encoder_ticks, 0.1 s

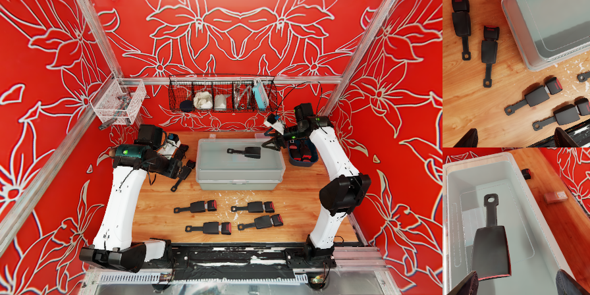R joints 7 109 115 -68 -47 -53, 417 -136 295, 25 76 -60, 95 -30 0, 68. L joints -6 75 96 -85 9 14, 260 254 305, 41 -20 -89, -38 -92 3, 69. Camera -129 66 887, 65 0 -76, 0 -100 0
2123,3287,3357,1277,1509,1440,68,1976,2902,3145,1080,2145,2211,69

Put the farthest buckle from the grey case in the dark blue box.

2174,3305,3374,1208,1528,1378,68,1982,2904,3153,1049,2112,2201,70
